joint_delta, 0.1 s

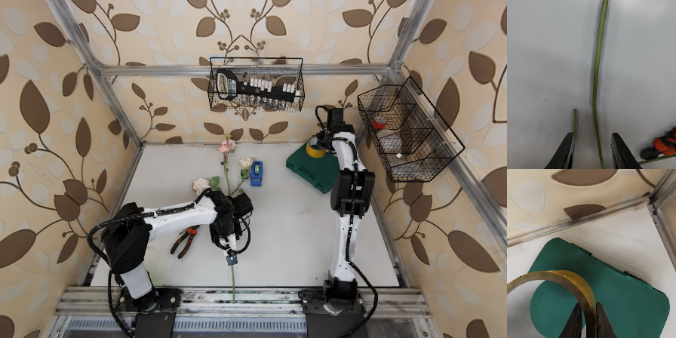R joints -5 137 131 -49 5 12, 594 -368 145, 56 -12 -82, -29 -95 -5, 11. L joints -54 103 73 -62 -1 110, 188 49 78, 0 1 -100, -28 96 1, 32. Camera -139 -61 899, 62 2 -78, 1 -100 -2

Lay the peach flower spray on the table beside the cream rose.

R493571629420566573489 L500496500496500498502
